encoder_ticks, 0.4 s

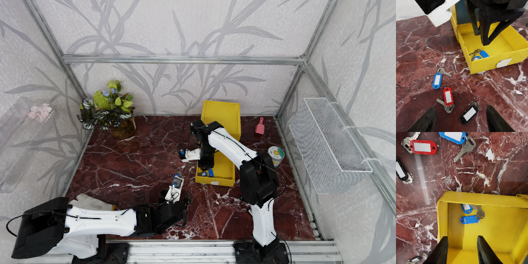R joints 32 116 100 -73 -4 -57, 332 -91 113, -2 7 -100, 100 -3 -2, 38. L joints -74 82 37 -1 -45 -35, 200 13 122, 80 -30 -52, -35 -94 -1, 64. Camera -108 -49 898, 63 -1 -78, 0 -100 1
2412,3372,3181,1222,2004,1399,38,1202,2982,2471,2035,1539,1650,64

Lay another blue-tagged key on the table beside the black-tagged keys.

2374,3346,3004,1439,1889,1365,43,1202,2982,2471,2035,1539,1650,64
